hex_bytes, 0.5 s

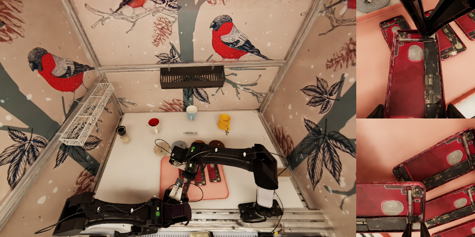R 29 769 294, -6 100 3, 42 -1 91, 10. L -27 783 205, 28 70 65, 92 0 -40, 66. Camera 863, -3 74 67, 100 4 0

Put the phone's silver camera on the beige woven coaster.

7DD80A8887F27987FEE34800800800800800800BA5
